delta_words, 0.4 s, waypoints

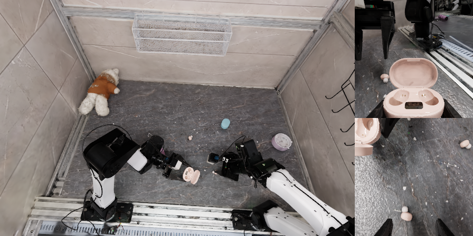R 201 783 269, -49 82 29, 27 -17 95, 50. L 59 797 242, 90 15 -40, -42 14 -90, 59. Camera 869, 2 83 55, 100 -3 0

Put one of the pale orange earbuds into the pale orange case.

R right 16 down 31 near 7 tipnear 13 cw 19 tipright 4 close 1 L left 1 down 10 near 1 tipaway 4 ccw 2 close 10
